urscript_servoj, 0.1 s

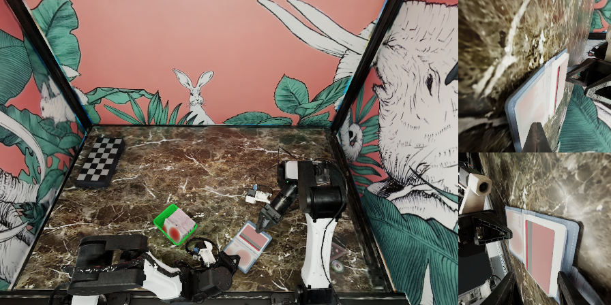R joints 3 124 73 -80 -38 -61, 230 -191 37, -55 59 -59, 47 -37 -80, 45. L joints -83 115 41 36 -34 -114, 135 -106 18, 62 -59 -52, 39 -35 85, 0. Camera -128 -75 881, 63 -1 -77, 0 -100 1
servoj([0.0442, 2.1720, 1.2760, -1.3995, -0.6648, -1.0681]) # right
rq_move(133) # right
servoj([-1.4465, 2.0106, 0.7121, 0.6309, -0.6006, -1.9898]) # left
rq_move(255) # left

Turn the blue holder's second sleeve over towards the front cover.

servoj([0.0401, 2.1713, 1.2709, -1.3886, -0.6612, -1.0637]) # right
rq_move(134) # right
servoj([-1.4447, 2.0076, 0.7100, 0.6066, -0.5902, -1.9883]) # left
